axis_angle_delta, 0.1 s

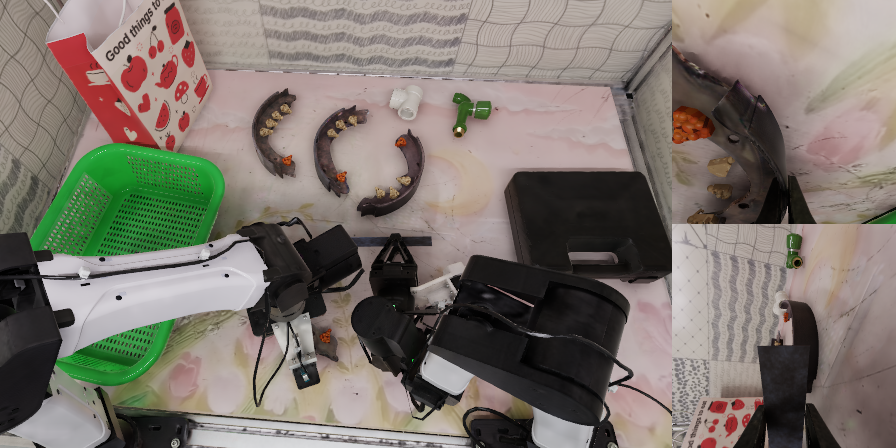R 282 -109 68, 98 -11 -17, -19 -19 -96, 26. L 182 66 37, 9 8 -99, -34 94 5, 5. Camera -3 -23 711, 45 2 -89, 1 -100 -2

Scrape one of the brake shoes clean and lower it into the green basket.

right position: 0.1 1.6 -0.4; rotation: -0.34 0.16 0.93 7.2; gripper: 0.0
left position: 0.9 -0.5 -0.5; rotation: -0.40 -0.92 -0.02 3.2; gripper: 0.0
